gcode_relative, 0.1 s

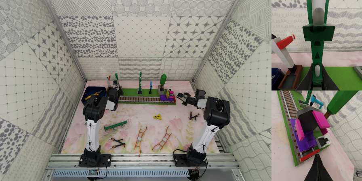R 468 -324 72, 65 60 -46, 75 -42 51, 0. L 564 204 116, 99 -3 -12, -3 -100 0, 16. Camera -135 44 878, 64 0 -76, 0 -100 0

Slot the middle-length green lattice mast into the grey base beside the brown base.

T2 G91 G1 X1.9 Y0.1 Z1.3 A0.0 B-0.5 C0.1 S0.0
